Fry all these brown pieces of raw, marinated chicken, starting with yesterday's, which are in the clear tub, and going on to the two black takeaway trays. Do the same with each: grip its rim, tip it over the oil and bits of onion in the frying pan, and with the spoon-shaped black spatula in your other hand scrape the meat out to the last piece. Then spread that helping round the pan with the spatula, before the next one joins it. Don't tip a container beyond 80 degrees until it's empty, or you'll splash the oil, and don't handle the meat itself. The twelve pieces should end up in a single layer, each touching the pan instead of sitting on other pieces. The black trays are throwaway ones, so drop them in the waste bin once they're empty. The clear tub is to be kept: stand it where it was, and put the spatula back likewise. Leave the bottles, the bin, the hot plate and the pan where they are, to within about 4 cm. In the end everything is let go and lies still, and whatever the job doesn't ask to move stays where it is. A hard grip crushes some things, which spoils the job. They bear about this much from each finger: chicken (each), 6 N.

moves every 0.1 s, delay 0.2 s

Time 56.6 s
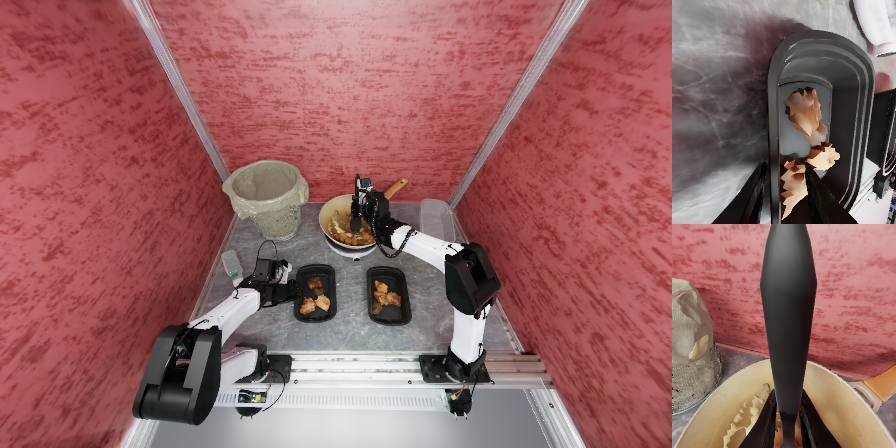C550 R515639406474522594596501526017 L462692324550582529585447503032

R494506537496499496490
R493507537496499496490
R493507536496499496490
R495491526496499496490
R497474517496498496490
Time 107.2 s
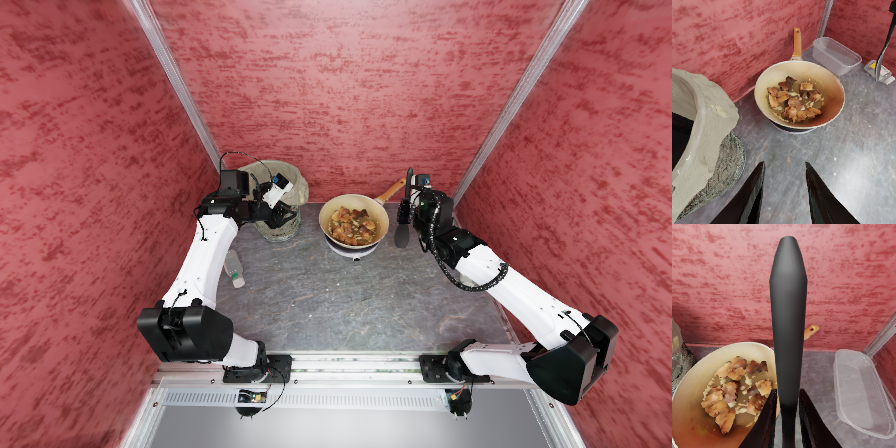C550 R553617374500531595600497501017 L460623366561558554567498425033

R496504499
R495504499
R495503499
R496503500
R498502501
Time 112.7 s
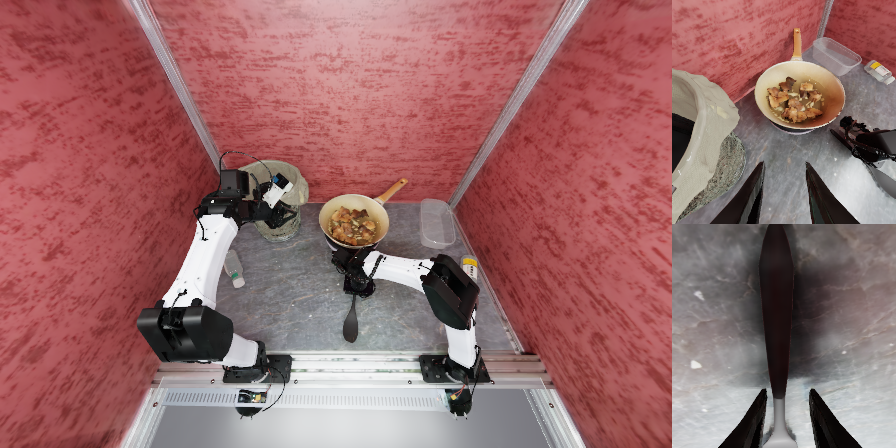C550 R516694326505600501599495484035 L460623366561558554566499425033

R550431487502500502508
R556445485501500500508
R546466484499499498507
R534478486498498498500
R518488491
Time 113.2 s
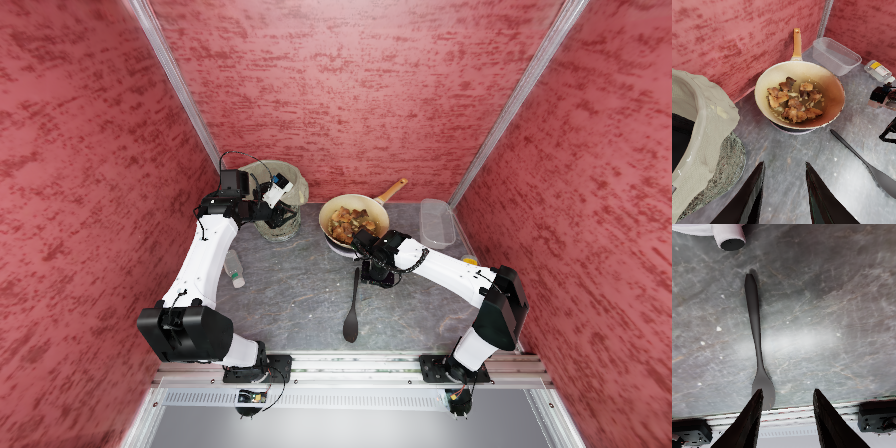C550 R533668323502600504598499482044 L460623366561558554566499425033

R509492494
R504494496
R502494497
R502493497
R501494498
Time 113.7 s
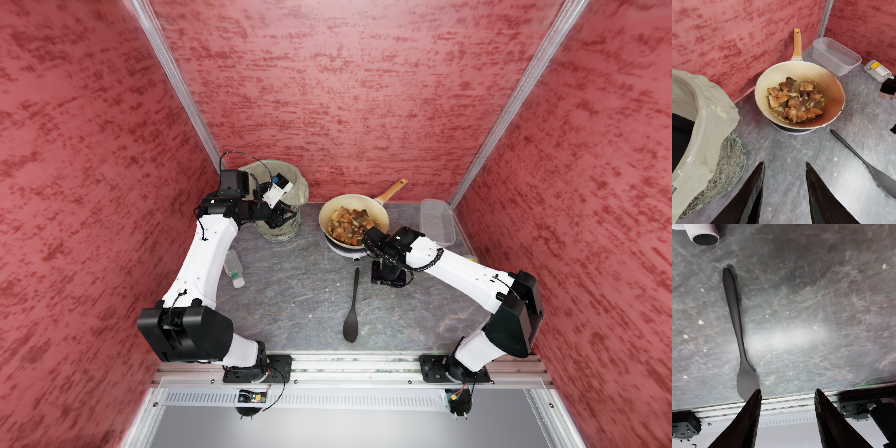C550 R535667322504600502599497484045 L460623366561558554566499425033

R501494498
R500495499
hold
hold
hold
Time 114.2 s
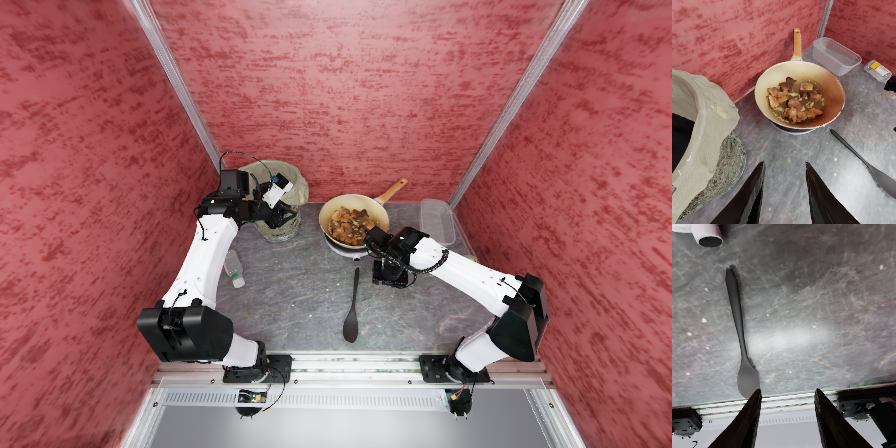C550 R536665322502600503599498484045 L460623366561558554566499425033

hold
hold
hold
hold
hold
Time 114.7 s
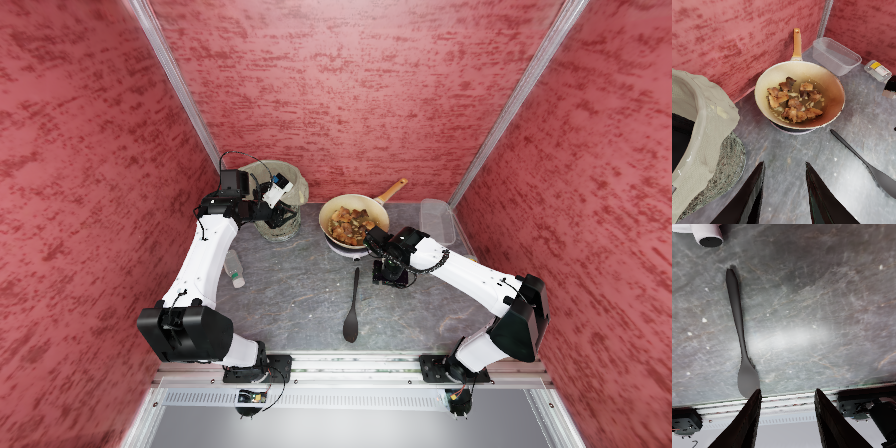C550 R536665322502600503599498484045 L460623366561558554566499425033

hold
hold
hold
hold
hold
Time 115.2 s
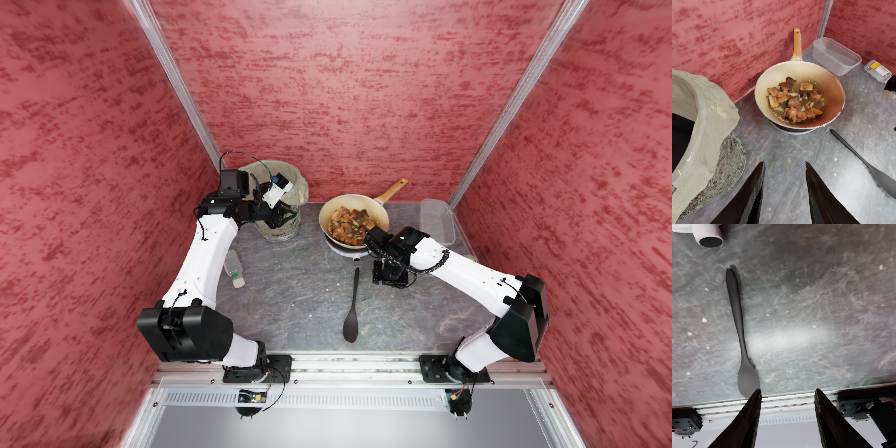C550 R536665322502600503599498484045 L460623366561558554566499425033

hold
hold
hold
hold
hold
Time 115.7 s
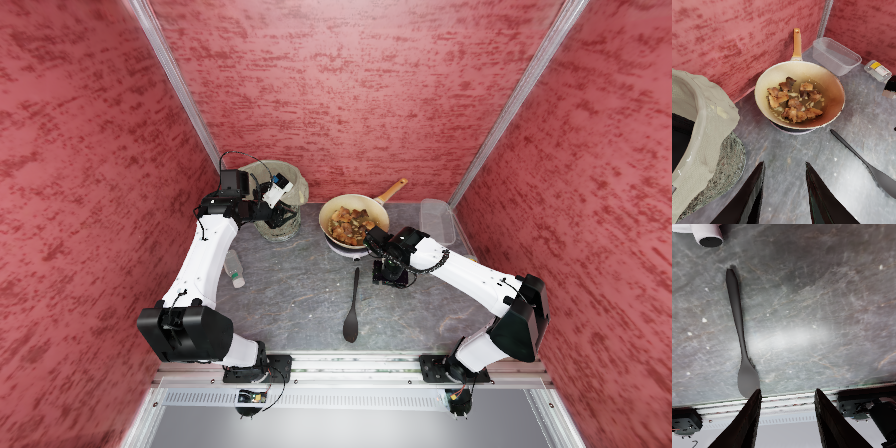C550 R536665322502600503599498484045 L460623366561558554566499425033

done
